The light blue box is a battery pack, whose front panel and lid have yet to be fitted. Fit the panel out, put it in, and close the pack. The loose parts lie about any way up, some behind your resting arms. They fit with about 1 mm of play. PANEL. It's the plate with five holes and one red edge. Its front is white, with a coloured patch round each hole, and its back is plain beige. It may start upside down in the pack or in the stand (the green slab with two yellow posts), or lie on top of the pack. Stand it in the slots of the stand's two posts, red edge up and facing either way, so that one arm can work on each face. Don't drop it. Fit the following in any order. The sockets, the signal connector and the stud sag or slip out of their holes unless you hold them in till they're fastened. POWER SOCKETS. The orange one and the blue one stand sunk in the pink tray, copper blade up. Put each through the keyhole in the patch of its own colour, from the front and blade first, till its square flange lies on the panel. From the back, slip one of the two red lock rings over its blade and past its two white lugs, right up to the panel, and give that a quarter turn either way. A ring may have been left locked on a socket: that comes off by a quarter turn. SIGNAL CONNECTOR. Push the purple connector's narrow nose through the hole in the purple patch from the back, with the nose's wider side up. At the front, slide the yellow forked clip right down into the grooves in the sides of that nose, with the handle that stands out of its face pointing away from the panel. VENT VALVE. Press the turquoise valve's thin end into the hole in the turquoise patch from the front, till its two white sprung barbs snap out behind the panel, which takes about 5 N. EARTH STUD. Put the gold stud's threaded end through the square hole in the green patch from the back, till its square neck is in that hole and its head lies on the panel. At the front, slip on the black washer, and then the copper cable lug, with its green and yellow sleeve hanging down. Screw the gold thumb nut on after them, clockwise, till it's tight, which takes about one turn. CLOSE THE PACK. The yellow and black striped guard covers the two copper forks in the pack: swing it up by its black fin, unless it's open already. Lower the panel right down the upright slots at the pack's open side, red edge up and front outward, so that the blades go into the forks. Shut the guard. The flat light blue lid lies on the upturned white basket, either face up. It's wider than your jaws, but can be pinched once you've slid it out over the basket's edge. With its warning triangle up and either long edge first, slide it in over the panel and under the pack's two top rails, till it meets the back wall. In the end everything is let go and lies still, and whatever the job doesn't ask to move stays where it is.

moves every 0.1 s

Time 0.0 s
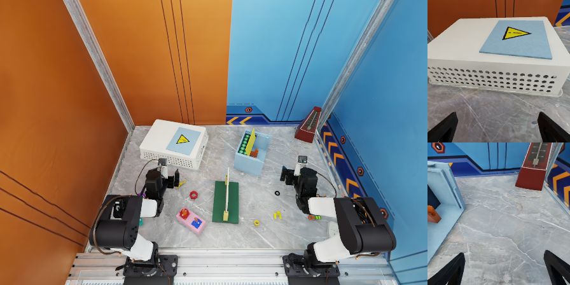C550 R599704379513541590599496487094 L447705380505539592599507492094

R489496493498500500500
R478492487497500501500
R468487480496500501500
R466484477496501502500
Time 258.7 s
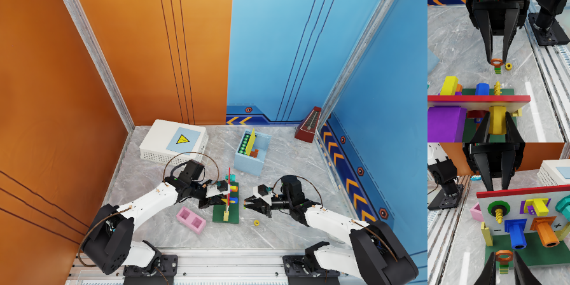C550 R534694332405531509510504599022 L513691332581559494492501400018

R488489498504497511490 L501500502
R488492496503497510490 L501500502
R488492495503497510490 L501500502
R489491496504497509490 L501500502
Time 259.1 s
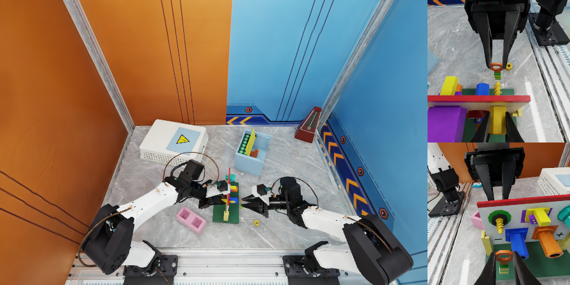C550 R531693332403524508510504599022 L513691332581559494492501400018

R493492497504497508490 L501500502
R496493497504498506490 L501500502
R497495496503498504490 L501500502
R498497495503497503490 L501500502
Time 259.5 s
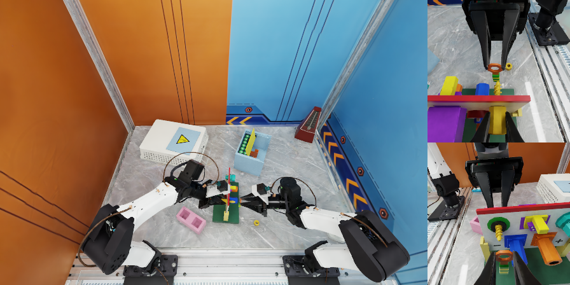C550 R530691333402520509510503599022 L513691332581559494492501400018

R498498495502497503490 L501500502
R499499495502497502490 L501500502
R499499496502498502490 L501500502
R499497498 L501500502
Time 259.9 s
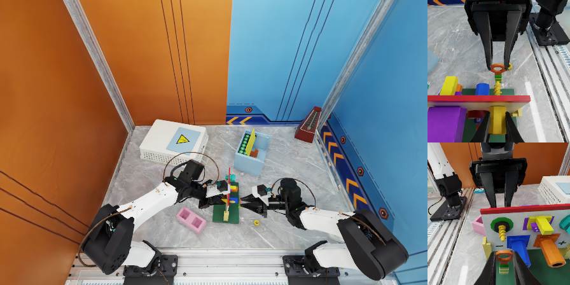C550 R529691331402518507508502600022 L513691332581559494492501400018

R499498499 L501500502
L501500502
L501500502
L501500502
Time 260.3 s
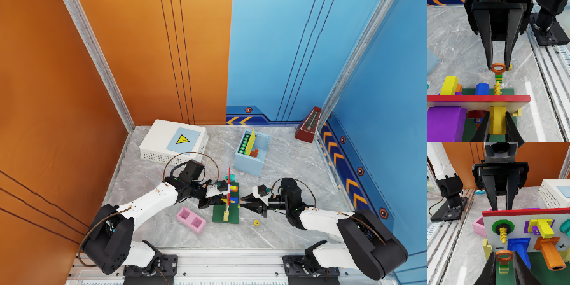C550 R529691331402517507507501600022 L513691332581559494492501400018

L501500502
R498502501 L501500502
R495503501 L501500502
R492502501 L501500502
R491500503 L501500502
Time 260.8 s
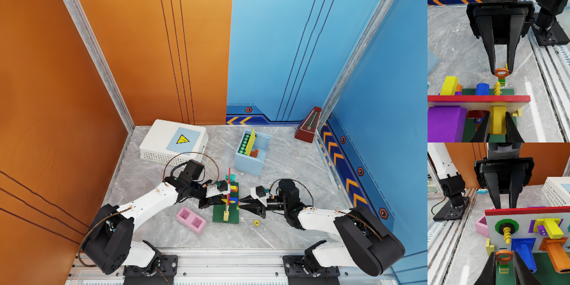C550 R528692330402518505505502600022 L513691332581559494492501400018

R493498506 L501500502
R494497508501503500490 L501500502
R494496509502503500490 L501500502
R493495508502503500490 L501500502
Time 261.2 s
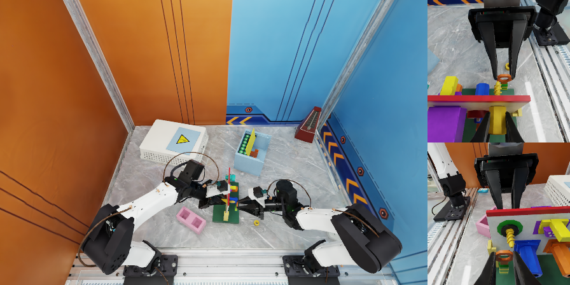C550 R526693329402519504505504600022 L513691332581559494492501400018

R493494509503503500490 L501500502
R495493510503503501490 L501500502
R496493511503503501490 L501500502
R497493510503503501490 L501500502
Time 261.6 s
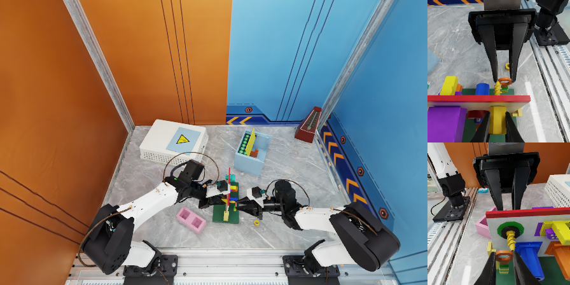C550 R525693329402519504505504600022 L513691332581559494492501400018

R498493509503503501490 L501500502
R498493509503503501490 L501500502
R498493508503502501490 L501500502
R498494507503502501490 L501500502
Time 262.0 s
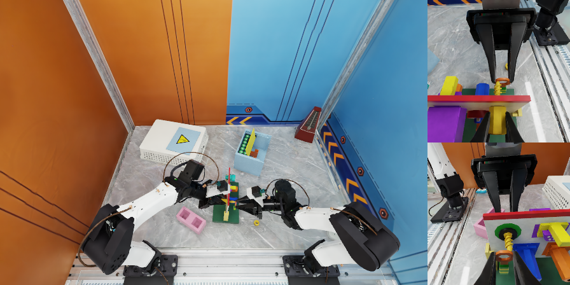C550 R525693330402519505506503600022 L513691332581559494492501400018

R498495506 L501500502
R498495506 L501500502
R498495505 L501500502
R499495504 L501500501
R499495504 L501500501
R498495504
R498495504
R499495504
R499495504
R499495504
R499495504
R499495504
R500494505
R501493507
R502492507
R503493505
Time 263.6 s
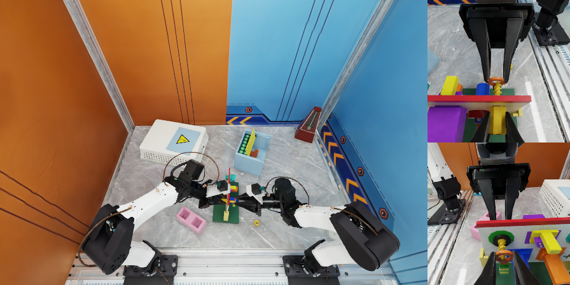C550 R524691333402518507507501600022 L513691332581559494493501400018

R504499500
R504499500
R504499499
R504499499
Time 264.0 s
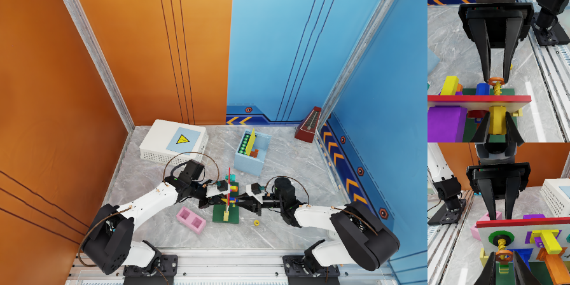C550 R524691333402518506507502600022 L513691332581559494493501400018

R504499499
R504499499
R504499499
R503499499
R502500498
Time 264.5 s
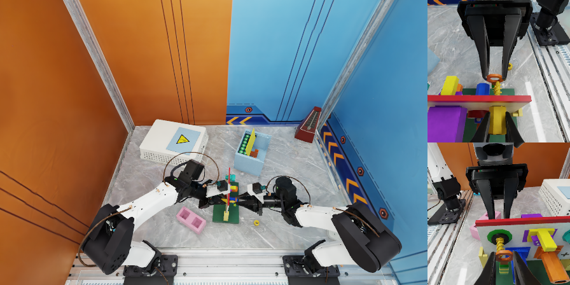C550 R525690333402518507508501600022 L513691332581559494493501400018

R500501498
R500503497
R500504497
R500504497
R500505496
R500507495
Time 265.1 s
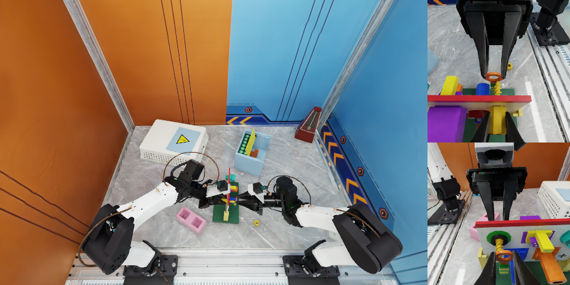C550 R525689333402517508508500600022 L513691332581559494493501400018

R501508495
R502510495
R502509496497500499490
R501508497497500499490
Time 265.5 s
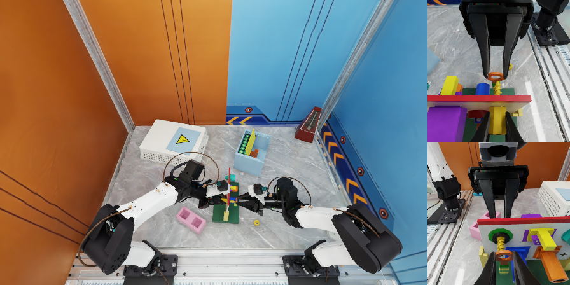C550 R525690333402517508508499600022 L513691332581559494493501400018

R501507498497500499490
R501507498497500499490
R501507498497500499490
R501507498497500498490
R501506498497500499490
R500505498
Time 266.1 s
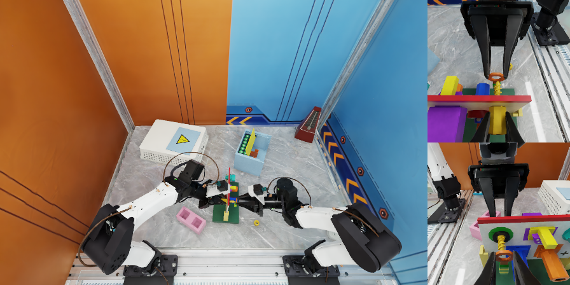C550 R526691332402517508508500600022 L513691332581559494493501400018

R500504498
hold
hold
hold
hold
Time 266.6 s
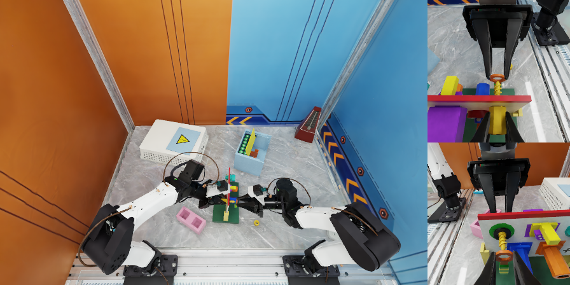C550 R526692332402518507508502600022 L513691332581559494493501400018

R498499500
R497498500
R496498500
R495498501
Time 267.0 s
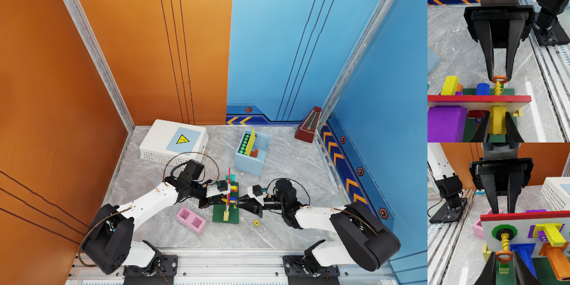C550 R525692331402518506507503600022 L513691332581559494493501400018

R496498502
R498497504
R499497504
R499497504
R499497504
R499497504
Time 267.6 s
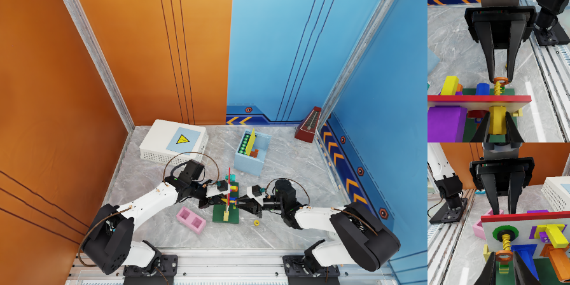C550 R525692331402518506507503600022 L513691332581559494493501400018

R499497503
R499497503
R499497502
R499497502
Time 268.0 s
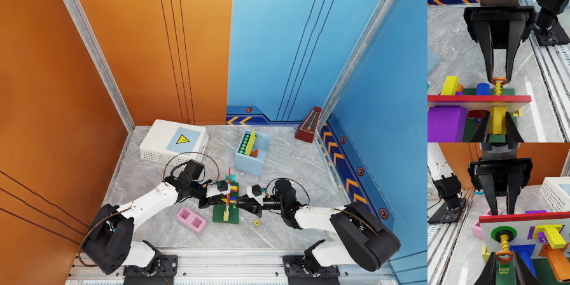C550 R524692332402518507508502600022 L513691332581559494493501400018

R499498501
hold
hold
hold
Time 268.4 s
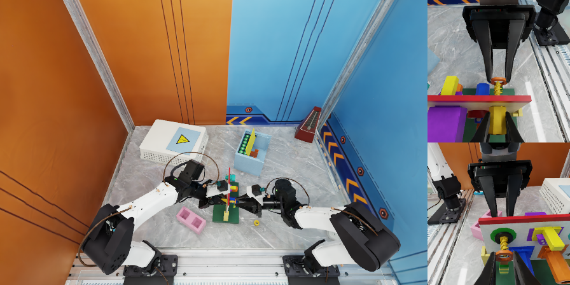C550 R524692332402518507508502600022 L513691332581559494493501400018

hold
R498500500
R497500501
R496500501
R496500501
R497501501
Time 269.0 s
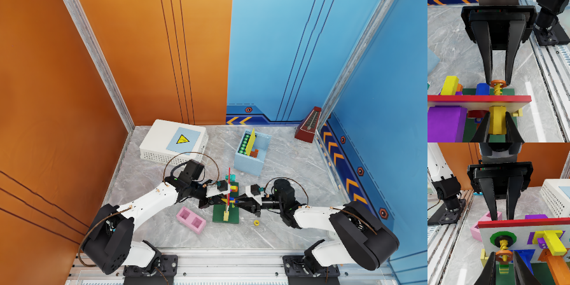C550 R523691332402518507508501600022 L513691332581559494493501400018

R498501501
hold
hold
hold
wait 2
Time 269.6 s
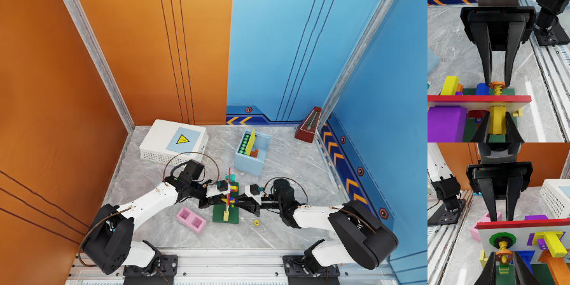C550 R523691332402518507508501600022 L513691332581559494493501400018

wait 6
R497500500
R494500500
R492499500
R492499501
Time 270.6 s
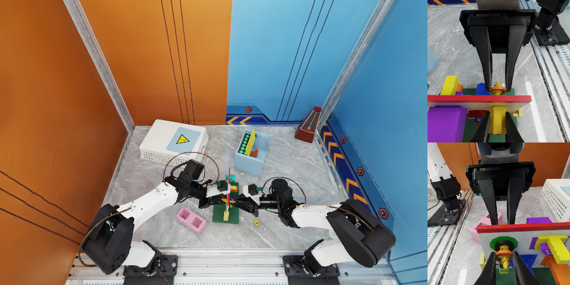C550 R521691332402518507507502600022 L513691332581559494493501400018

R493499501
R492500501
R495500501
R497500500
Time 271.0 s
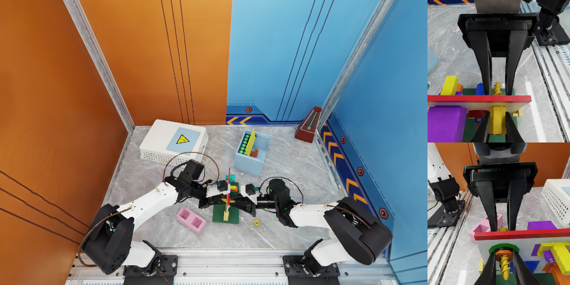C550 R519691332402518507507502600022 L513691332581559494493501400018

hold
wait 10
R499499499501500500514
R499499500501500500512
R499499500501500500510
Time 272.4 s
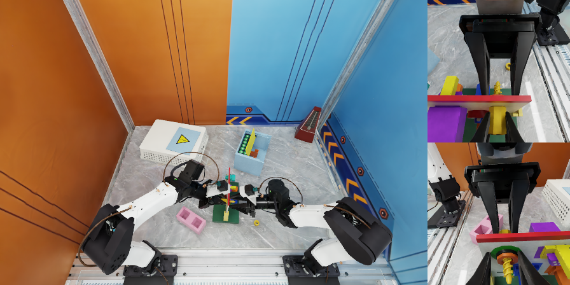C550 R518691332402518507507502600033 L513691332581559494493501400018

R502500502
R502500502
R502500502
R513500502
R523500500
R531501497
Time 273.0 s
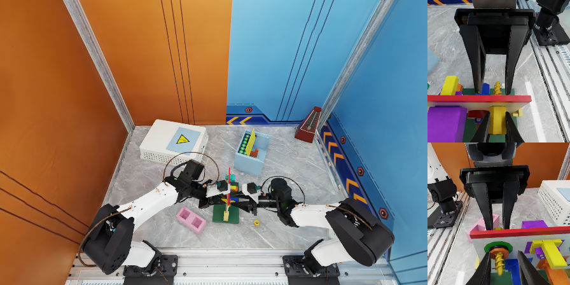C550 R522690334402517510510500599033 L513691332581559494493501400018

R534504489499497499500
R525510485498494494500
R516515482498492489500
R511519481498491483500
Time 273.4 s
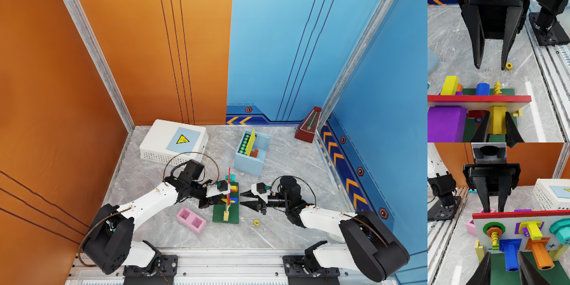C550 R529690334403521510510497599033 L513691332581559494493501400018

R510520483498490480500
R513524482498491476508
R516530480497491472508
R519533478497492470505
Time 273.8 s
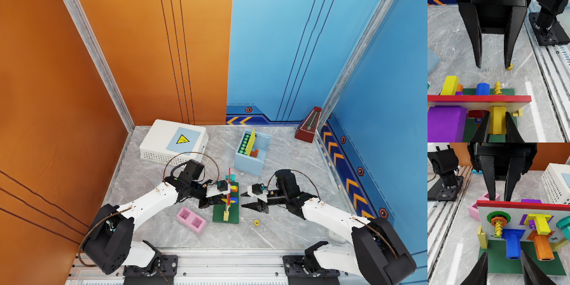C550 R530692333407537505503493600041 L513691332581559494493501400018

R520532478498492469500
R520531476498491469500
R521530476498491469500
R522530478498491469500
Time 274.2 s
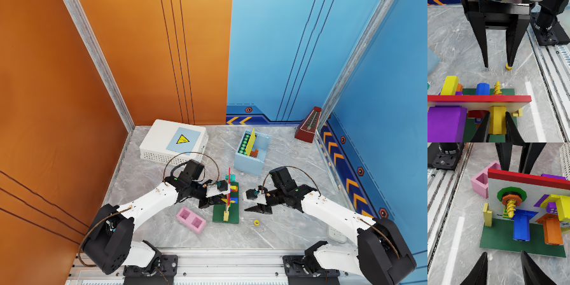C550 R534697331421561502494489599041 L513691332581559494493501400018

R523530479497492468500
R523529479498492468500
R524527480498492468500
R525525481499493468500
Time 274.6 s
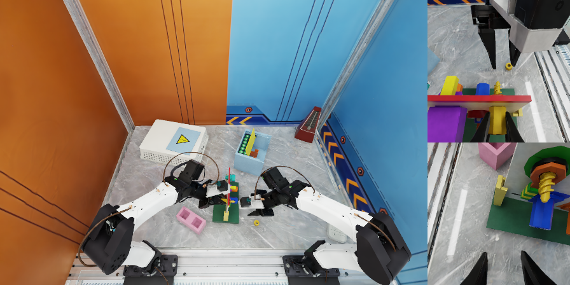C550 R538704328443582499483489598041 L513691332581559494493501400018

R526524482499493468500
R527523483499493468500
R527521484499494469500
R524517486498496476500
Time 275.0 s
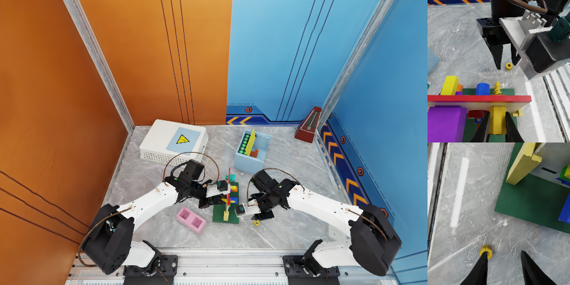C550 R541709326467595499473491596041 L513691332581559494493501400018

R523514486498496479500
R521512487497497481500
R519511487497496481500
R518510487497497483500
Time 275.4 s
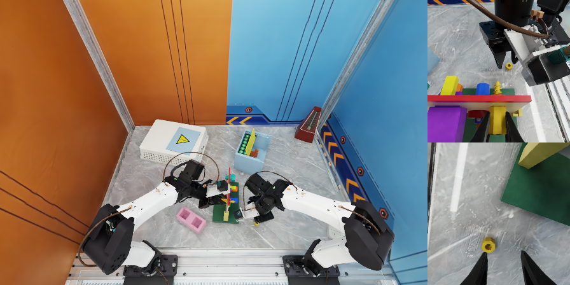C550 R544712325482598501469493595041 L513691332581559494493501400018

R519509487497497483500
R519509486497498482500
R518508486496498483500
R516506487496499487500
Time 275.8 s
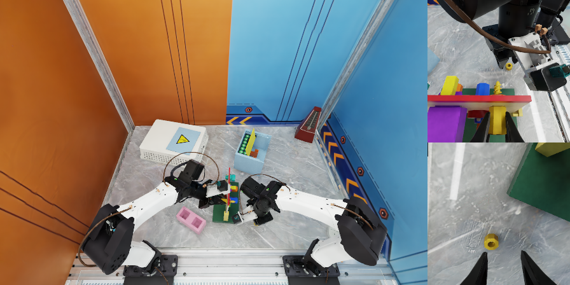C550 R545714324492600503465495594041 L513691332581559494493501400018

R516504488495500490500
R514502489495501492500
R512502488495500493500
R511502488495500494500
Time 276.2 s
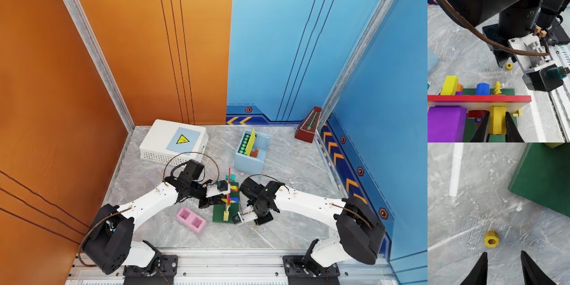C550 R546714324496600504465495594041 L513691332581559494493501400018

R511502487494500494500
R510502489495500495500
R508502491496500496500
R505501494497500498500
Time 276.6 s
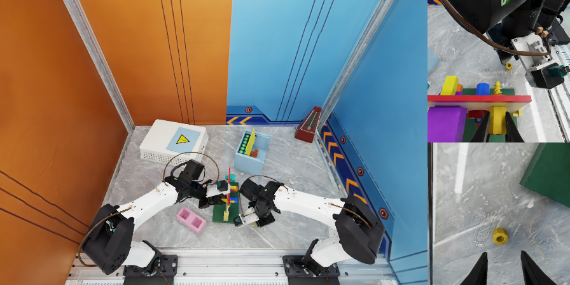C550 R548714322500600500465500594041 L513691332581559494493501400018

R503501497
hold
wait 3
R499510500500502501500
R499520500500503501500
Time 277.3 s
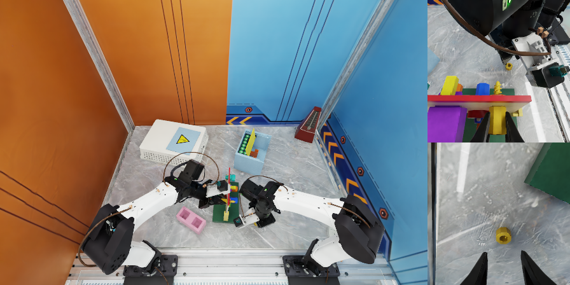C550 R549715321501600499465502594041 L513691332581559494493501400018

R499525500500503501500
R499524500500503501500
R496518502501503502500
R495514503502502502500
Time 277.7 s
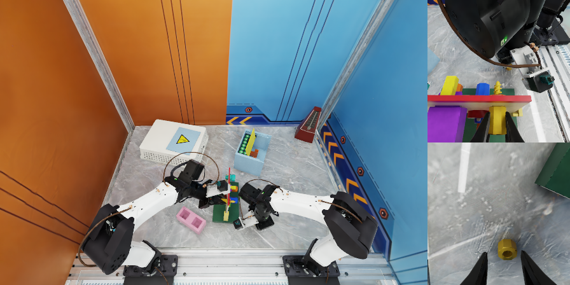C550 R549722321503600498467503594041 L513691332581559494493501400018

R497511502502502502500
R498510501
R499507501
R499505501
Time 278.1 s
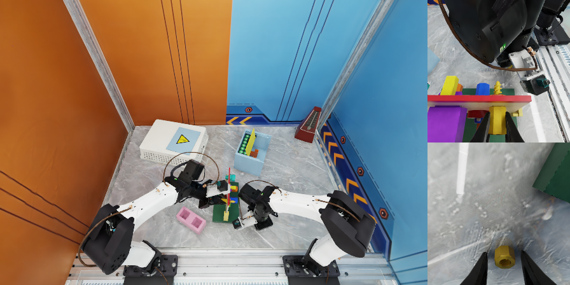C550 R549724321502600498468502595041 L513691332581559494493501400018

R500504500
R500504499
R501504499
R501503499
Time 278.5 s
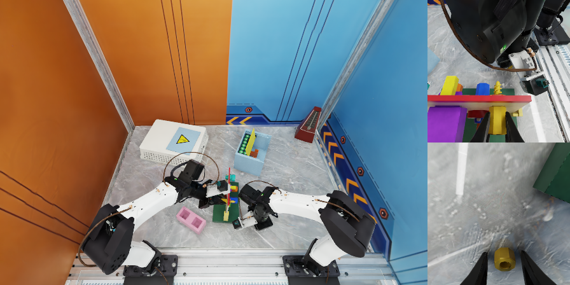C550 R549724321501600499469502595041 L513691332581559494493501400018

R500502500500500500460
R499501500500500500460
R499500500500500500479
R500500500500500500479
R500500500500500500479
R500487500
R500475500
